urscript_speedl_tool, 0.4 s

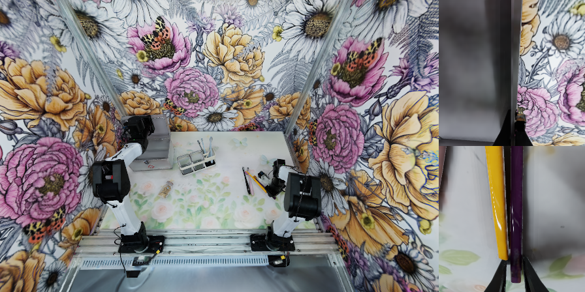R 300 889 397, -1 100 -1, 81 1 59, 23. L -403 612 740, -8 10 99, -1 -99 10, 3. Camera 902, 0 76 65, 100 0 0

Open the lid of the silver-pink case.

speedl(in_tool([0.000, 0.000, 0.000, 0.00, 0.00, 0.00]), a=5) # right
rq_move(192) # right
speedl(in_tool([-0.001, 0.000, -0.002, -0.01, 0.00, -0.01]), a=5) # left
rq_move(255) # left
